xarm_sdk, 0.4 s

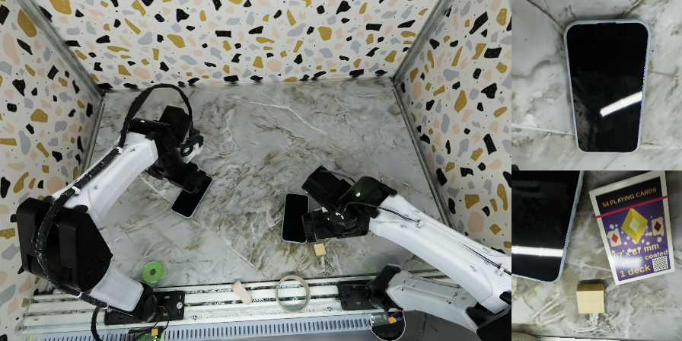R 149 -177 100, 2 0 -100, 8 -100 0, 93. L 310 206 104, 3 1 -100, -49 -87 -2, 93. Camera -8 10 775, 45 -1 -89, -5 -100 -1
right.set_servo_cartesian([148.9, -176.5, 99.9, -180.0, -1.0, 4.5])
right.set_gripper_position(850)
left.set_servo_cartesian([310.2, 206.3, 104.1, -178.7, -1.4, -29.7])
left.set_gripper_position(850)

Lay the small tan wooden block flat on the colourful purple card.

right.set_servo_cartesian([143.4, -180.6, 98.4, -180.8, 0.5, 4.6])
left.set_servo_cartesian([303.0, 205.4, 96.1, -179.9, 0.9, -30.2])
